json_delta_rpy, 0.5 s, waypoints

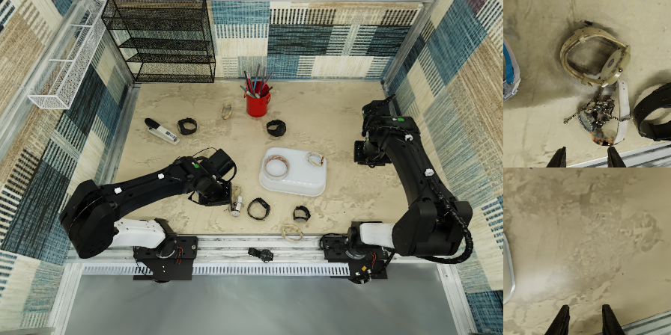R 239 -341 155, 18 -24 -95, -18 -96 20, 26. L 135 117 67, 2 -27 -96, 2 -96 27, 31. Camera -180 25 892, 47 0 -88, 0 -100 0

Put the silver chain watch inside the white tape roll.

{"right": {"position": {"x": 0.1, "y": -0.2, "z": 0.2}}, "left": {"position": {"x": -2.7, "y": 1.6, "z": -10.4}, "rotation": {"roll": -4.9, "pitch": 0.8, "yaw": 8.2}}}
